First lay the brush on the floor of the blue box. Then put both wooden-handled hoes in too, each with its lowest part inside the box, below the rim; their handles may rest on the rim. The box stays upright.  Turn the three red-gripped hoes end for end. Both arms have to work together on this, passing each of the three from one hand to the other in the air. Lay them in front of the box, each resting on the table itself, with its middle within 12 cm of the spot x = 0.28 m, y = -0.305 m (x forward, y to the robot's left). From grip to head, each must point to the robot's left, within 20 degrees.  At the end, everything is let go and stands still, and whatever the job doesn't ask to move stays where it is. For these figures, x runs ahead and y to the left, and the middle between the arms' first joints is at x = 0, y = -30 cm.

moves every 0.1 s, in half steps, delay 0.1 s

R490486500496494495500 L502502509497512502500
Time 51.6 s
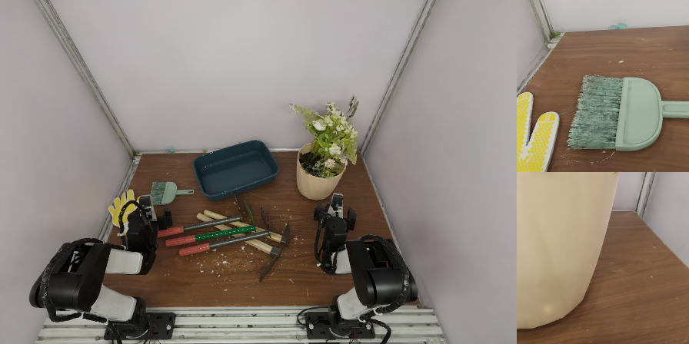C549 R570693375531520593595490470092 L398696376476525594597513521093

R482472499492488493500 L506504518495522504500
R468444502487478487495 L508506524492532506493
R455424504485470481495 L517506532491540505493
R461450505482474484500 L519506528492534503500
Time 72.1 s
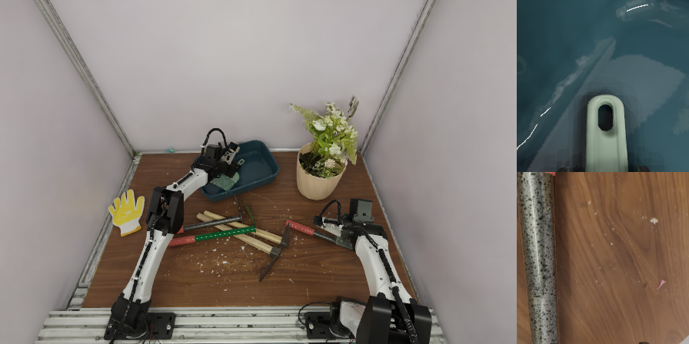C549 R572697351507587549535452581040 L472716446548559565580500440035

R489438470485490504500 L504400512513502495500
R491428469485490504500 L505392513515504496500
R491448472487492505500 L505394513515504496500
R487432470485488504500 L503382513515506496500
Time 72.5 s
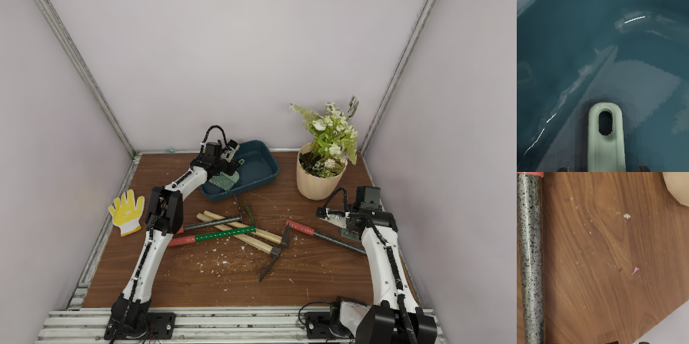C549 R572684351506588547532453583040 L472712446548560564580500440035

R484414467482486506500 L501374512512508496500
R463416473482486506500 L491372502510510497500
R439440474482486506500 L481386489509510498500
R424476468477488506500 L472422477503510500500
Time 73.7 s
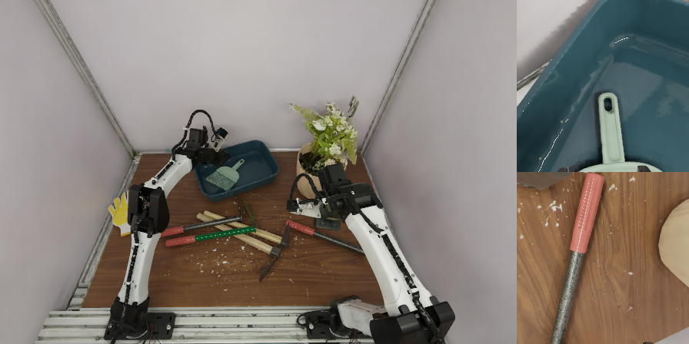C549 R544667347496593538515463592044 L463693438551563559576498435035

R445530507492506499500 L466436483516510498500
R439528510494504499500 L467438480518510496500
R421530509493500501500 L461444472515512496500
R439522510 L469444483515510496500
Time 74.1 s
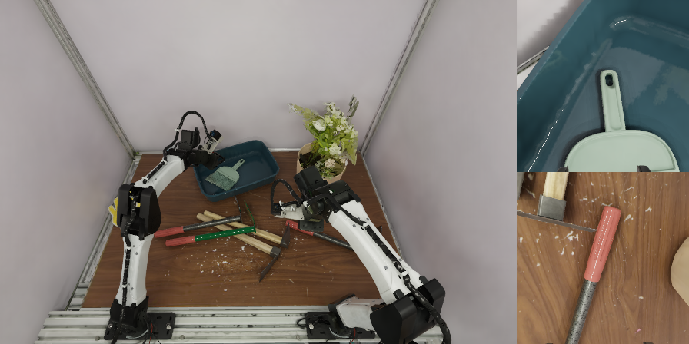C549 R533672347496594533512468594044 L457691433552564556575498434035

R439516512498504501500 L468442485516510498500
R431516513498502501500 L468446479516510498500
R416520512497498500500 L463452468513512497500
R436520512 L470450478514510499500
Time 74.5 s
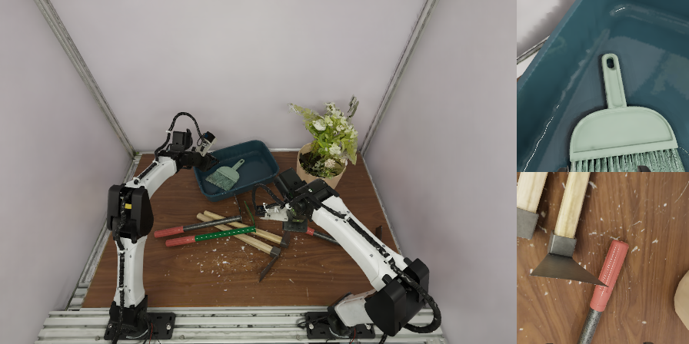C549 R522674347495595531509470595044 L451690429553564555573497432035

R437520511497502500500 L468446482516510498500
R433520512497502500500 L467450477514512499500
R416522512496498501500 L463456468512512499500
R433522509 L469456476512512499500
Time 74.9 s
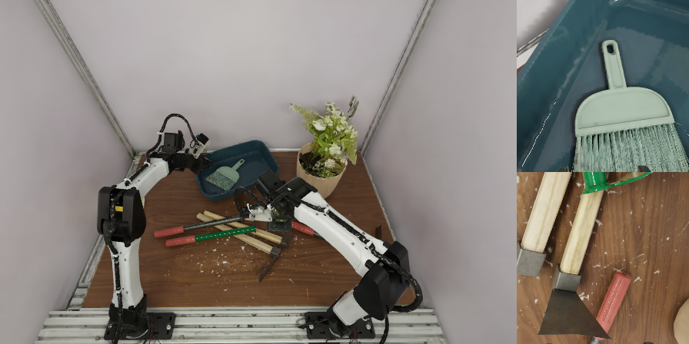C549 R513676348494595529507471595044 L447688426554564554572498431035

R435524508496500501500 L468458472510512497500
R431522506496498501500 L467462467509512498500
R414526506494496499500 L462466458507512499500
R432526505 L470464468507510499500
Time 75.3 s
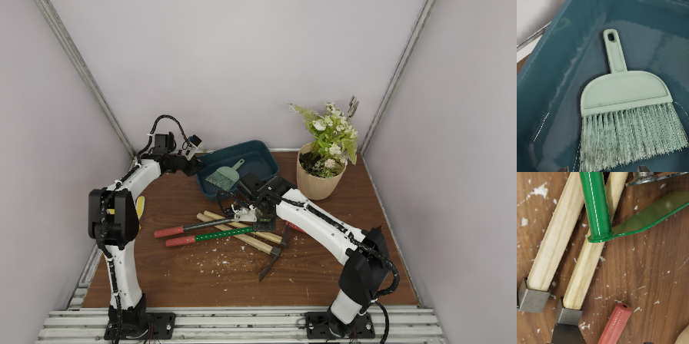C549 R499679350493596527503473596044 L440687421556564553570498429035

R434528503494498499500 L470462468509512498500
R433526502494498499500 L470464465509512498500
R417528504494496499500 L462470458507512499500
R436530499493496498500 L471470467507512499500
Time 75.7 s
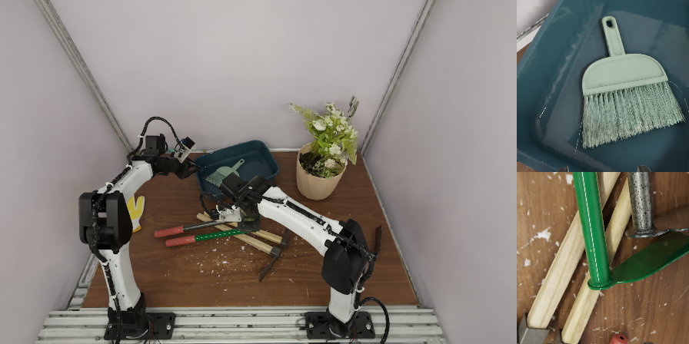C549 R487682351491596526501474597044 L434686417556564552569498427035

R439534497491498495505 L471468467507512499500
R436532496489498496505 L470468462506512498500
R418532498490496497500 L463470456506512498500
R439536490489496496500 L469470463506512498500
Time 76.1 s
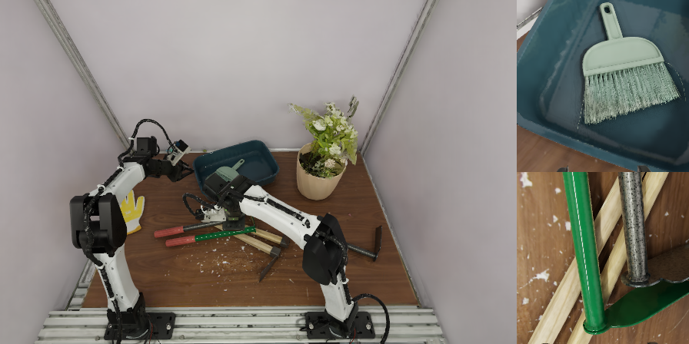C549 R475684353490596525498475597048 L429685412557565550567498426035

R446548489488494494500 L472470464506512498500
R445552492488494494500 L474472460506514498500
R431558496488494494500 L467474455506514498500
R445554492488496494500 L473472463506512498500
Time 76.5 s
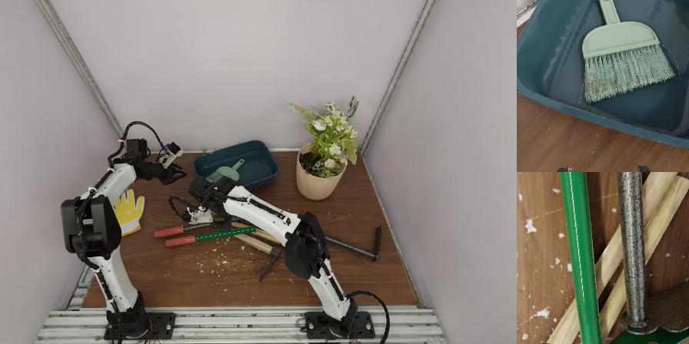C549 R465688354488597523495477597048 L423684408558566548565498424035

R464570490489496493500 L474472464506512498500
R480584490489496493500 L476474460506512498500
R480592498491496495500 L472474458505512496500
R480588498491496495500 L477474464505510496500
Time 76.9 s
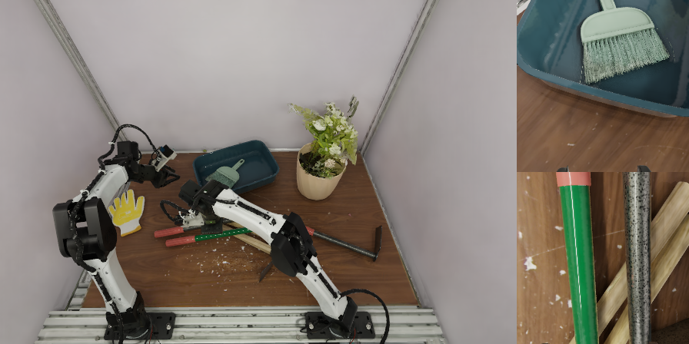C549 R458694354488597520492479597048 L417683403558567546563498423035

R485590497491496495500 L481474466505510496500
R489580496494496495500 L488474469505512496500
R494576495495496497500 L488472469505510496500
R495572497495496497500 L486472473508510497500
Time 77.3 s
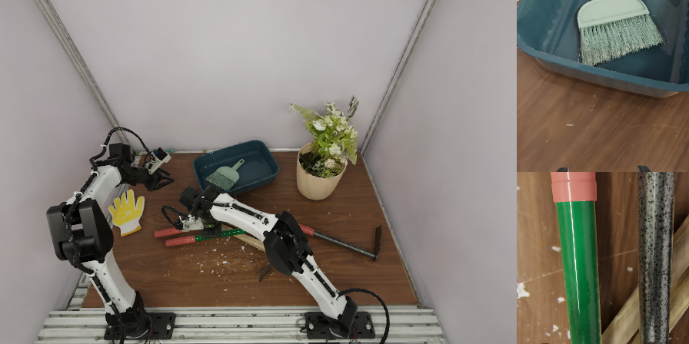C549 R456703355489598519492480598048 L413683400559567544562497421035

R496566495495496497500 L490470477508508497500
R496558495495498497500 L493470478509508495500
R499556496494498495500 L493472478506508495500
R501556494494498495500 L493472478506508495500
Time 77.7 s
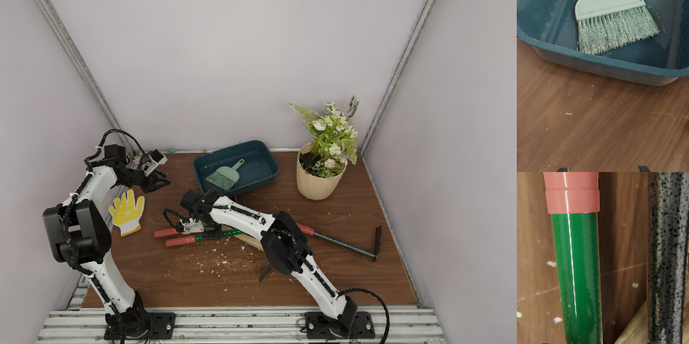C549 R455708355488597519491480598048 L410683397559568543561498421035

R502558493492498493500 L490474477506508495500
R504558492492498493500 L491472479506508495500
R504554492492498493500 L492470481508506497500
R505548491494498492500 L499470486509506495500
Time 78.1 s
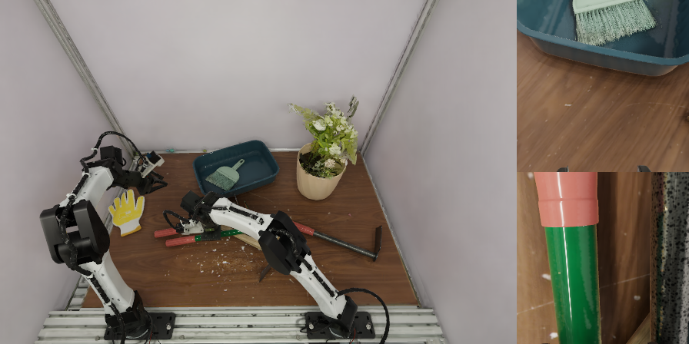C549 R454711356488597519491480598048 L408683395560568542560497420035

R507544489494498492500 L503468490509506495500
R509542488494498492500 L504470492509506495500
R510542490494498492500 L504472492508504494500
R510540490494498492500 L503472495508504494500
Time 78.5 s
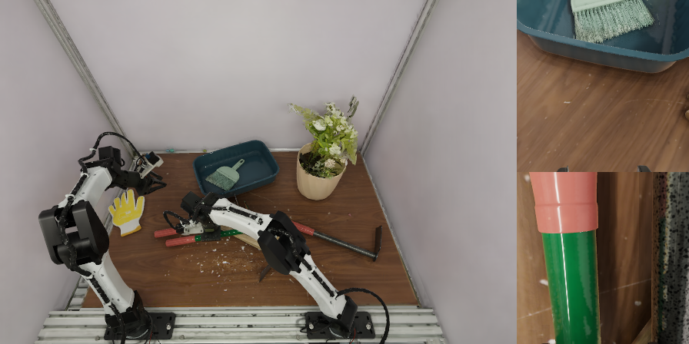C549 R454712356488597519491480598048 L408683395560568542559498419035

R508534491495498494500 L503472495508504494500
R505522494 L503476495506504495500
R502508496 L502482496505502496500
L502490499
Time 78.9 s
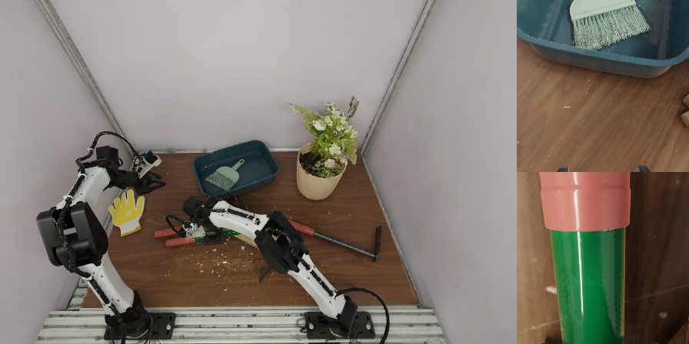C549 R456717355491598516490483598048 L408680394562566543558499419035

R497496500 L501496502
hold
hold
hold
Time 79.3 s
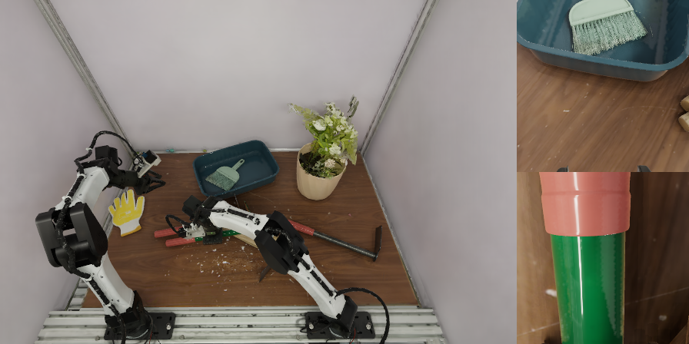C549 R455717355491598516490483598048 L408679394563565543558499418035

R500498500500500500460
R500498500500500500460
R500498500500500500471
R500496500500500500480
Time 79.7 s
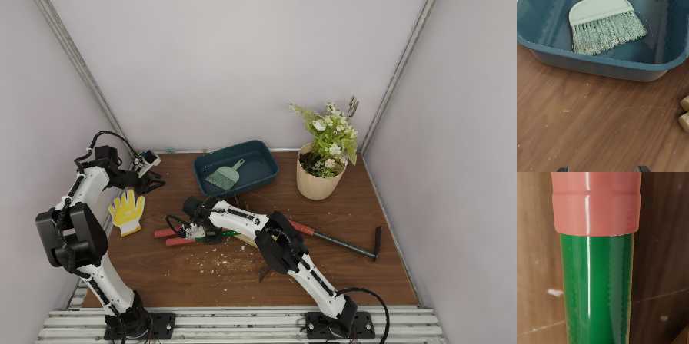C549 R455717355491598516489483598021 L408679394563565543558499418035

R500498500500502500480
R500498500500502500480
R502482499500502503490
R503468500501502504490
R507442499503502508490
R509416498506502511490
R513380495507506509490
R518344496510510510490
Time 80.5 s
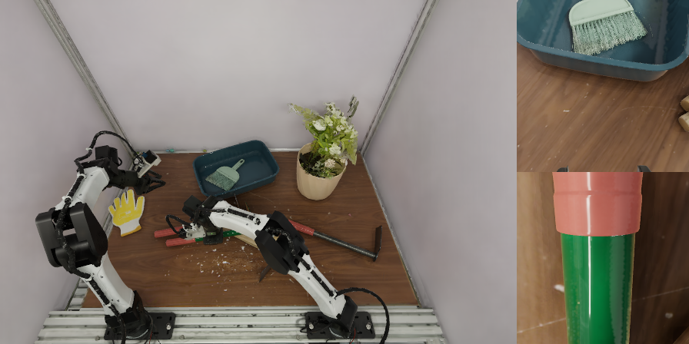C549 R456716353491599514489485598021 L408679394563565543558499418035

R509356505513510510490
R517336509517516512490
R531326507519522508490
R532356505516518505490
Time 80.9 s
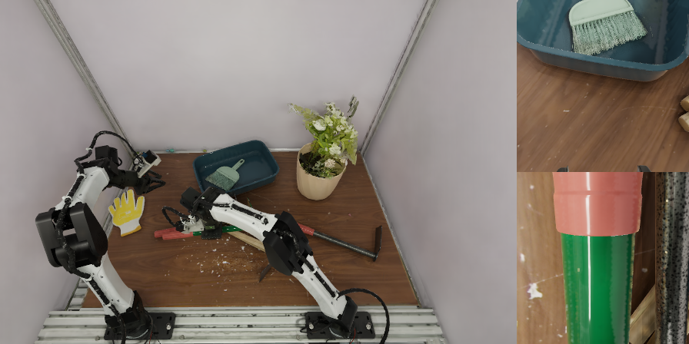C549 R457702353490598515494484599021 L408679394563565543558499418035

R559352507518522504490
R586356506517524502490
R576378507516520500490
R582390514518520504490
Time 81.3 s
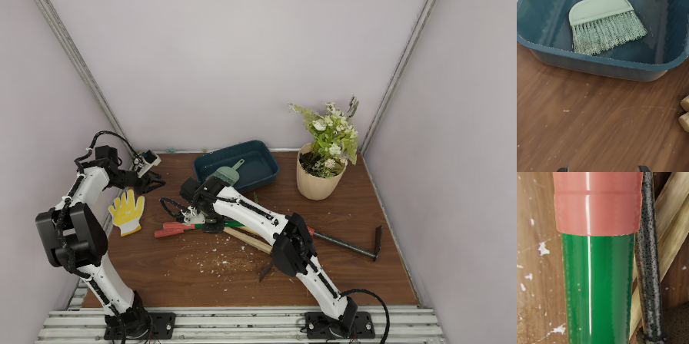C549 R463688352492598518502482598021 L408679394563565543558499418035

R587408521519520505490
R599420519518520504490
R576430519519516505490
R573436522521516507490
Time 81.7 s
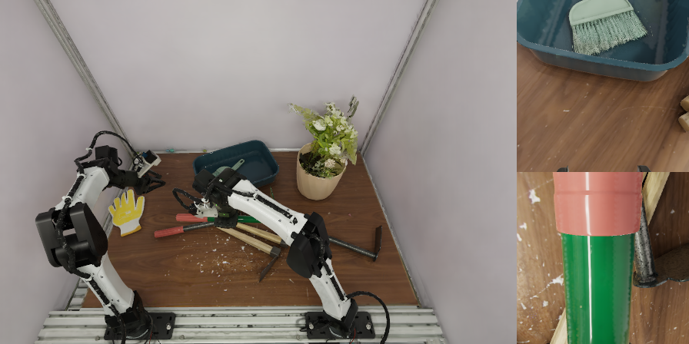C549 R475680352496598520510481598021 L408679394562565543558499418035

R578446522522516506490
R591452523521518504490
R574448526522514506490
R572446530523514507490
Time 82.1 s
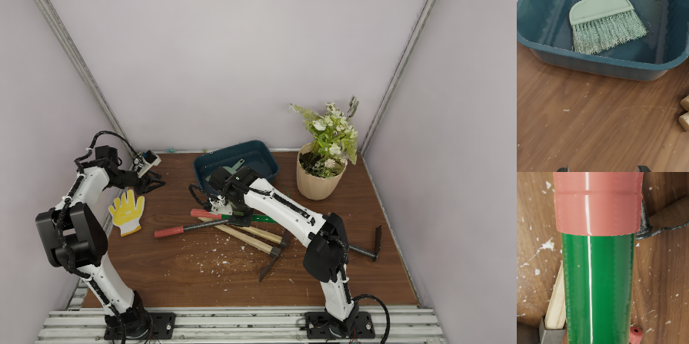C549 R487679353498598521517480596021 L408679394562565543558499418035

R575448528523514507490
R588454525522516506490
R571454523521512504490
R572452525522512503490
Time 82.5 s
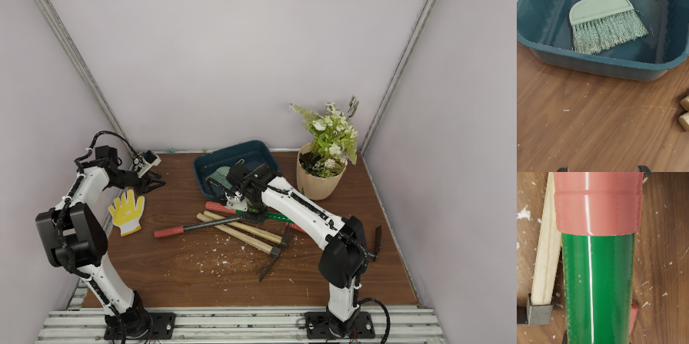C549 R499677355499597523526478594021 L408679394562565543558499418035

R577454524524510502490
R590460521521512501490
R574458521521510501490
R574456523521508501490
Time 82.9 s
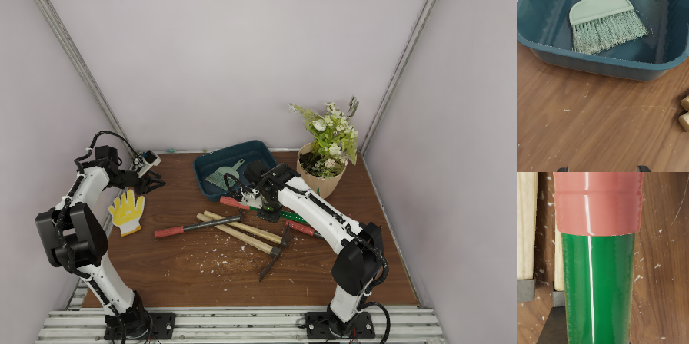C549 R510676356501597526533476591021 L408679394562565543558499418035

R577458524523506500490
R590462521520506500490
R573462519520504500490
R570460519518500501490
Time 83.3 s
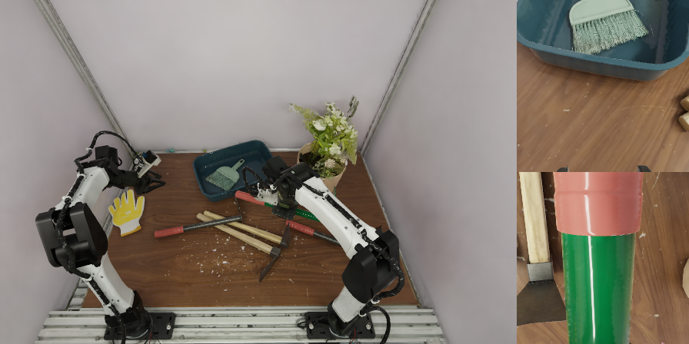C549 R523675358503596528538473588021 L408679394562565543558499418035

R572462517518496501490
R583464519516494500490
R569464517516496500490
R565466515516492500490
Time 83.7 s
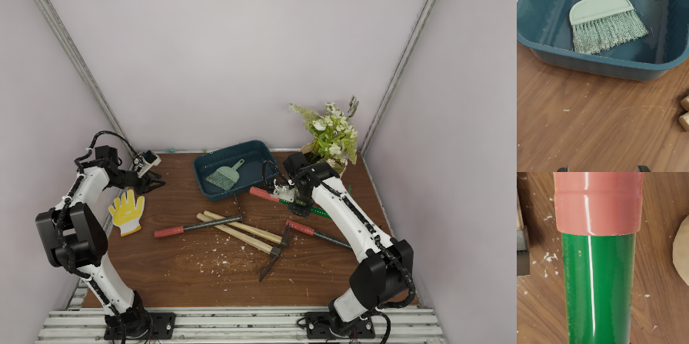C549 R535674360503596529541473587021 L408679394562565543558499418035

R569472514516490500490
R582474514516492500490
R568470515517494499490
R558484518519492498490
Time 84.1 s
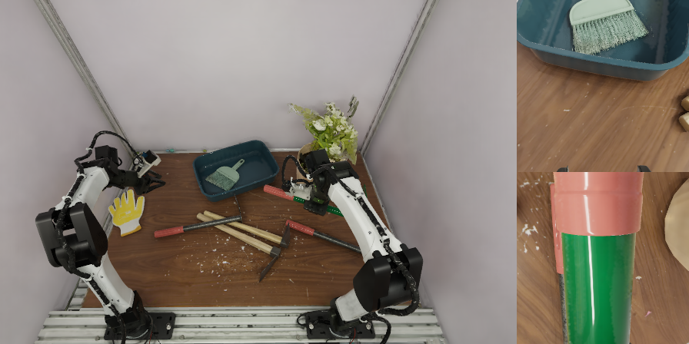C549 R547674361503596528542474587021 L408679394562565543558499418035

R556500523519490498490
R565514525516490498490
R554500527518494496490
R535510531520492497490
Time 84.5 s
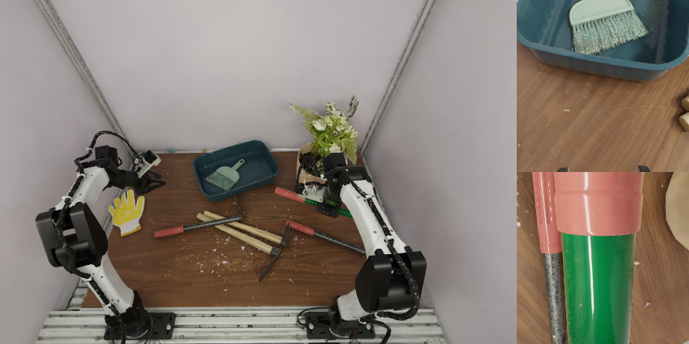C549 R556679361502596527542475587021 L408679394562565543558499418035

R520530532520490497490
R520552532519492498490
R520528532520496497490
R516526540523496497490
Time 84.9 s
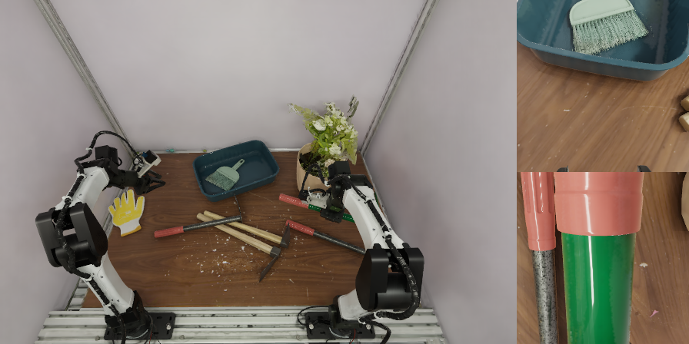C549 R559689361501597525539476589021 L408679394562565543558499418035

R509534547525496496490
R508556542520498497490
R508540539518498496490
R509536544519498495490
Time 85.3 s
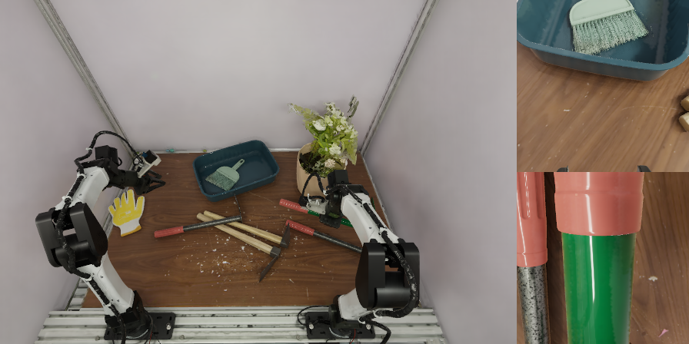C549 R560697362500596528539474589021 L408679394562565543558499418035

R509528547522498496490
R509532544520500497490
R510532538518500496490
R508514537518500496490
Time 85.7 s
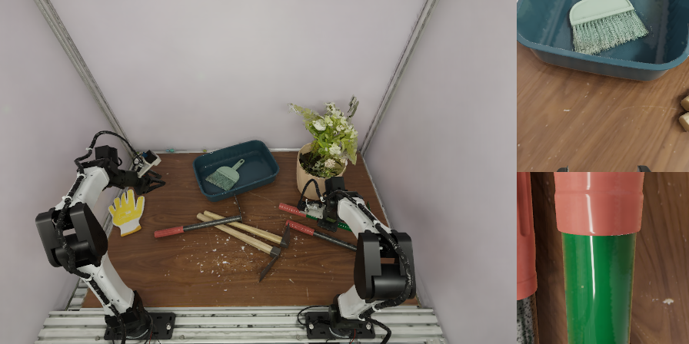C549 R560708364500596528538474589021 L408679394562565543558499418035

R508506537519500495490
R508500537518500496490
R509504534516500495490
R508504529515500496490
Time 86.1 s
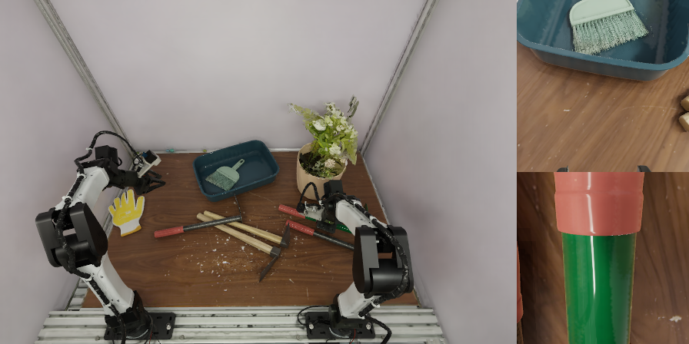C549 R560713366500595530538472588021 L408679394562565543558499418035

R508504527515500496490
R508500527515500496490
R508500527513500495490
R508498527512500496490
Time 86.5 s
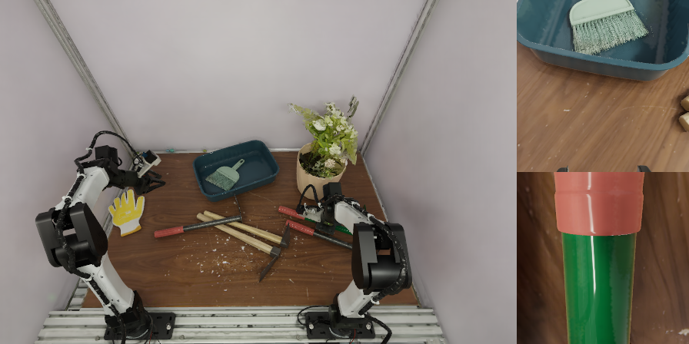C549 R560715366500595530538472588021 L408679394562565543558499418035

R510494525512500496490
R508490524512500496490
R507486522512500496490
R509484521512500496490
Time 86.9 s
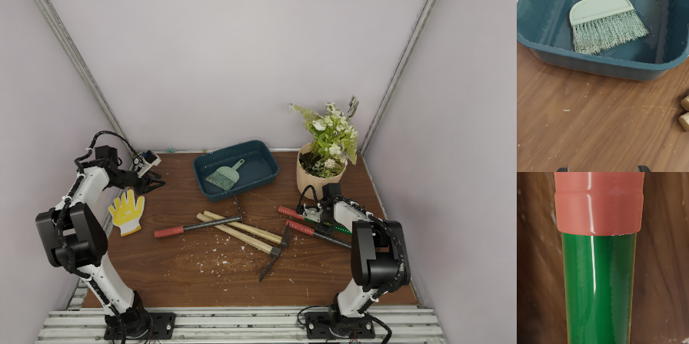C549 R560717367500595530538472588021 L408679394562565543558499418035

R509486521512500496490
R509486521512500496490
R506486518512500496490
R507488512508500497490
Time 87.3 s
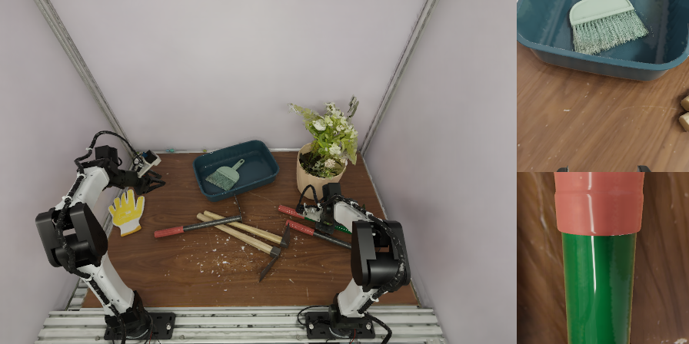C549 R560717368500595532538470587021 L408679394562565543558499418035

R506490508506500498490
R505490506
R504490505
R501492502
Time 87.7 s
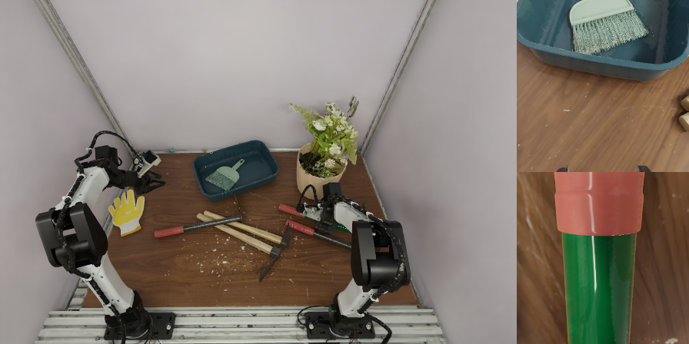C549 R561717369501594534538468587021 L408679394562565543558499418035

R501492502
R500494500
R500496500
hold
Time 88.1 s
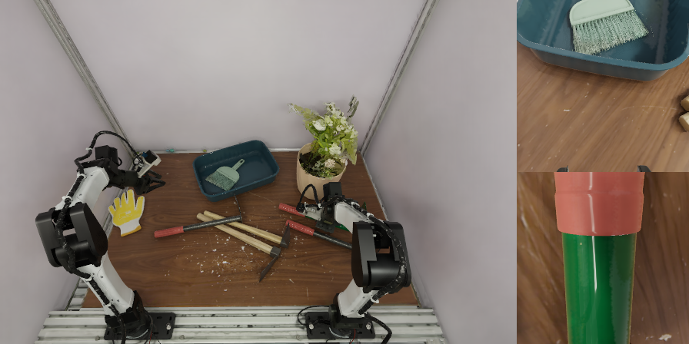C549 R561716369501594535538467586021 L408679394562565543558499418035

hold
hold
R499500498500500500520
R500500500500500500520
R499502498500500500517
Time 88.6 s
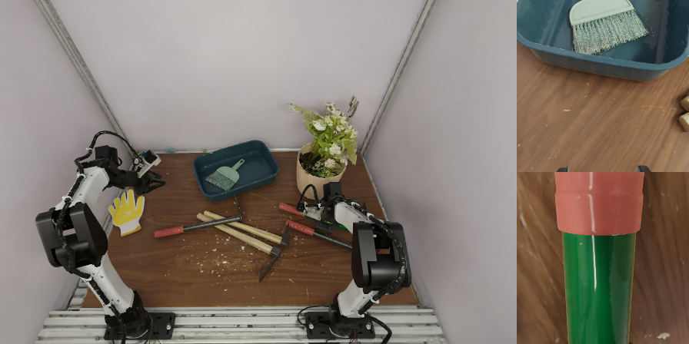C549 R561715370502593536538466586031 L408679394562565543558499418035

R496508495
R497512492
R497512492
R497496492498500501500
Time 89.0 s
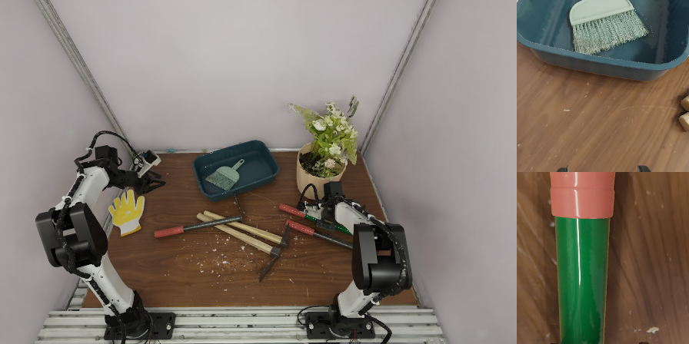C549 R561714370503593538538464585040 L408679394562565543558499418035

R497482490501500502500
R497454490508500501500
R497430487514500502500
R496410482508494504500
R496402478497490505500
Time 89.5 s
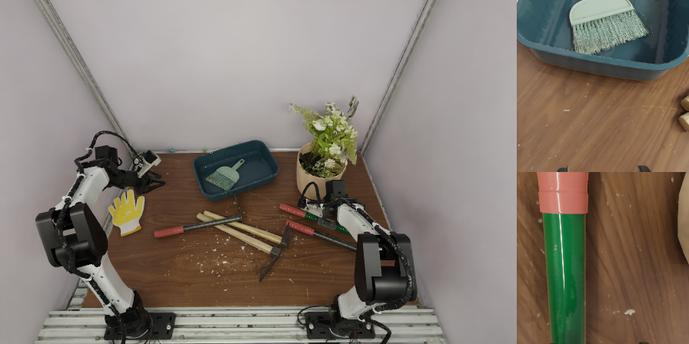C549 R561706370503590544537458583040 L408679394562565543558499418035

R494388477489484509500
R490376475486480511500
R480374462481478512500
R469376453479476512500
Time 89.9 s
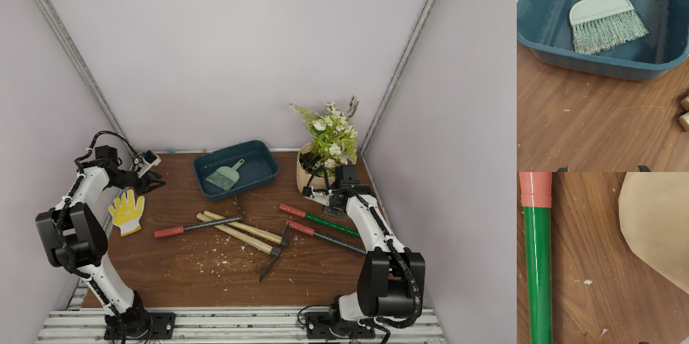C549 R562685372499588547534456583040 L408679394562565543558499418035

R443412450477478513500
R423452451474480513500
R412486452473480511500
R405510463473484511500
